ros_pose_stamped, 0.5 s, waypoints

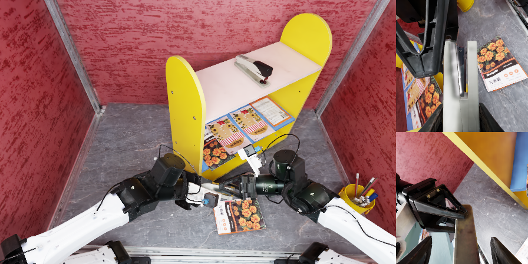R 187 -32 245, 16 93 -33, 56 -36 -75, 68. L 185 28 221, 32 -76 -56, -77 14 -62, 36. Camera -133 64 871, 64 -1 -77, 1 -100 2
right_pose: {position: {x: 0.1873, y: -0.0315, z: 0.2447}, orientation: {x: -0.792, y: -0.198, z: -0.233, w: 0.529}}
right_gripper: {position: 0.0676}
left_pose: {position: {x: 0.1851, y: 0.0282, z: 0.2209}, orientation: {x: 0.466, y: -0.751, z: 0.462, w: 0.076}}
left_gripper: {position: 0.0358}

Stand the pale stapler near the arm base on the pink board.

right_pose: {position: {x: 0.1857, y: -0.0306, z: 0.2362}, orientation: {x: -0.796, y: -0.194, z: -0.226, w: 0.526}}
right_gripper: {position: 0.0675}
left_pose: {position: {x: 0.1849, y: 0.0285, z: 0.2204}, orientation: {x: 0.467, y: -0.751, z: 0.461, w: 0.077}}
left_gripper: {position: 0.0000}
